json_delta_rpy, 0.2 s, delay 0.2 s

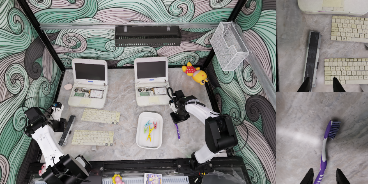R 260 -240 48, -1 0 -100, 32 -95 0, 34. L 220 423 158, 47 -4 -88, -8 -100 0, 33. Camera -111 33 987, 53 -3 -84, -3 -100 1

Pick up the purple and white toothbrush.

{"right": {"position": {"x": -0.5, "y": 0.3, "z": -11.6}, "rotation": {"roll": 0.1, "pitch": 0.2, "yaw": 0.3}, "grip": 0.37}, "left": {"grip": 0.37}}
